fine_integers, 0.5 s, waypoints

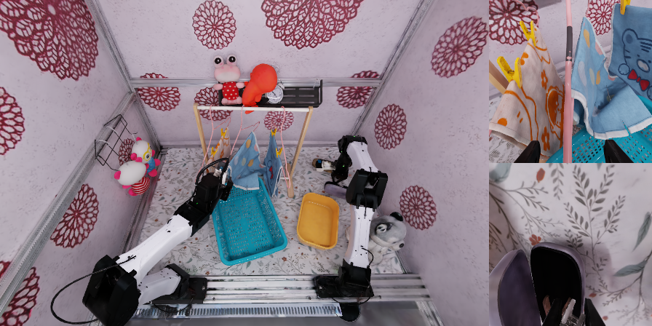R 454 -399 62, -10 0 -100, 91 -42 -9, 20. L 348 146 245, 91 -22 -36, -31 -93 -21, 57. Camera -129 63 896, 64 0 -76, -1 -100 0
45404,-39853,6173,-25957,-16685,1304,1960,34780,14625,24464,25122,-6035,17774,5710

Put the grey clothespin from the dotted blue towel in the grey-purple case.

44196,-39364,4801,-25435,-16471,1891,1470,26370,16437,27934,25570,-3811,18597,5731
